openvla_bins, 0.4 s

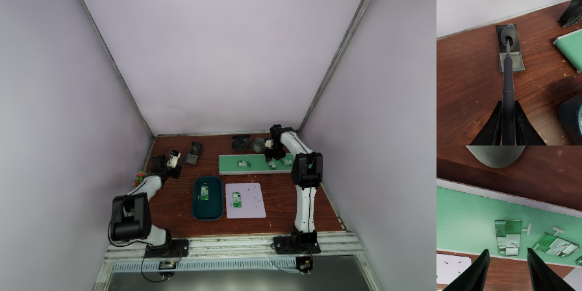R 339 90 987, 3 63 77, 97 -20 12, 55. L -237 130 936, 27 -9 96, 93 27 -23, 16. Camera 898, -3 -64 -77

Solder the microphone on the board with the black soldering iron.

128 128 128 128 128 128 167 130 123 134 127 129 129 0
